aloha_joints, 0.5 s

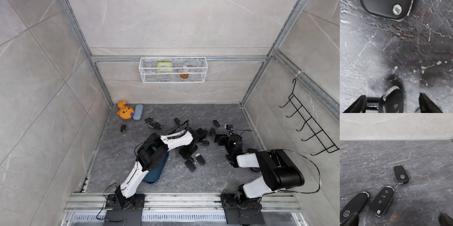R joints 7 89 18 51 7 2, 377 -282 99, 93 -1 -36, -1 -100 1, 91. L joints -54 130 100 -60 -1 -97, 258 -44 27, 0 -1 -100, 69 -72 0, 60. Camera -118 71 887, 65 0 -76, 0 -100 0
[-0.947, 2.266, 1.749, -1.048, -0.011, -1.691, 0.66, 0.122, 1.552, 0.311, 0.887, 0.119, 0.043, 1.00]

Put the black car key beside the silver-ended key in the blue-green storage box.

[-0.959, 2.290, 1.734, -1.023, -0.018, -1.707, 0.66, 0.122, 1.552, 0.311, 0.887, 0.119, 0.043, 1.00]
